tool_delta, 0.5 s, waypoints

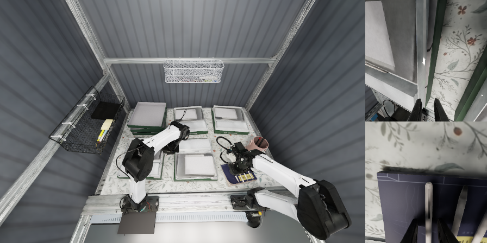R 320 766 209, -2 100 -2, 97 2 24, 24. L -110 695 303, -43 90 -10, 90 43 4, 13. Camera 798, 0 78 63, 100 1 0

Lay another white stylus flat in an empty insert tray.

R498500502500499500501 L519522518497511504499
